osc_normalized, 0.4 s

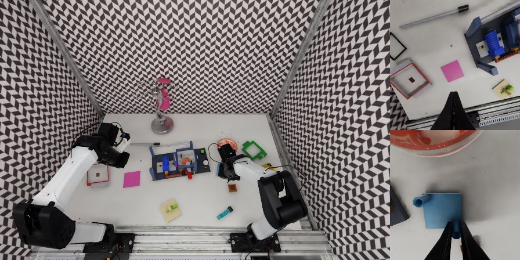R 294 -222 22, 26 -4 -97, -21 -98 -2, 17. L 286 266 167, 24 -6 -97, -25 -97 0, 0. Camera -107 -60 880, 63 0 -77, 0 -100 -1

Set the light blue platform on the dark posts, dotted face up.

[0.002, -0.003, 0.001, -0.005, -0.001, -0.001, 0.74, 0.000, 0.000, 0.000, 0.000, 0.000, 0.000, 1.00]
